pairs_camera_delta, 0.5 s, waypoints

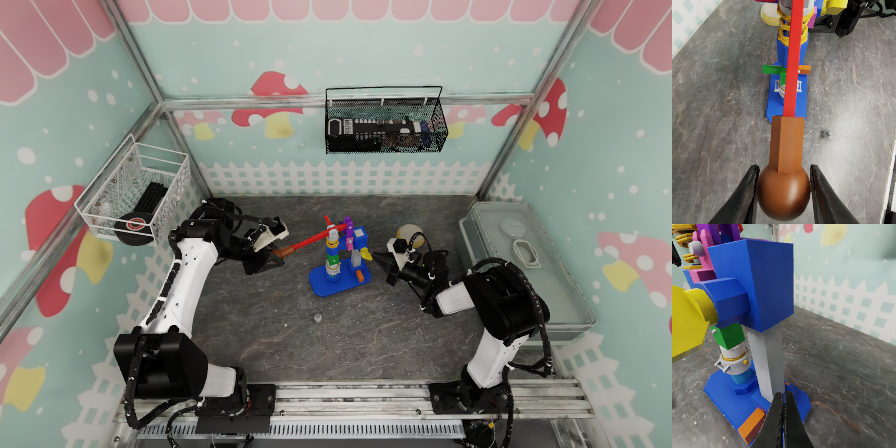R 124 101 890, -83 -36 43, 56 -63 54, 0. L -159 87 772, 63 24 73, 40 71 -58, 37. Camera 883, 0 -63 -78

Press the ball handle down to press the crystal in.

R: position x=-15 y=-14 z=+11 rotation rx=+2.5 ry=-3.8 rz=-3.4 | L: position x=+4 y=-2 z=-2 rotation rx=+4.3 ry=+6.9 rz=-3.6 grip=-13
